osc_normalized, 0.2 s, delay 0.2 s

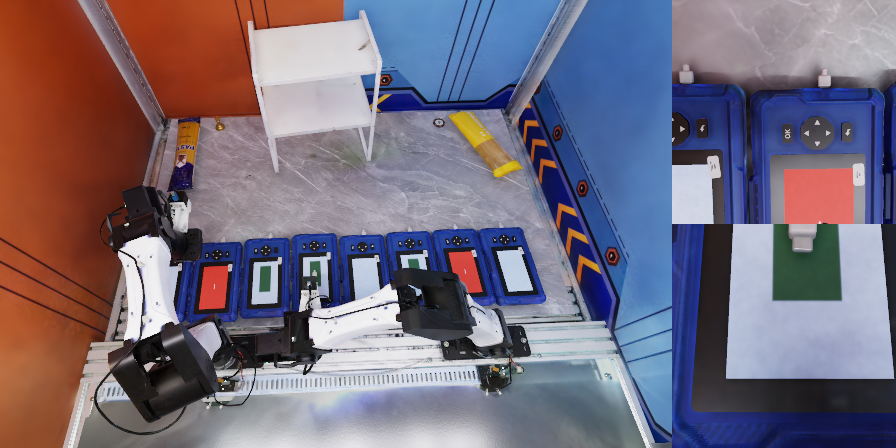R 77 93 17, 56 0 -83, 1 -100 0, 77. L 213 366 137, 36 0 -93, 0 -100 0, 26. Camera -179 48 912, 50 -2 -87, -4 -100 0

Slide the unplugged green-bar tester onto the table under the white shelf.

[0.147, -0.001, 0.002, 0.003, -0.005, -0.002, -0.60, 0.000, 0.000, 0.000, 0.000, 0.000, 0.000, 0.46]
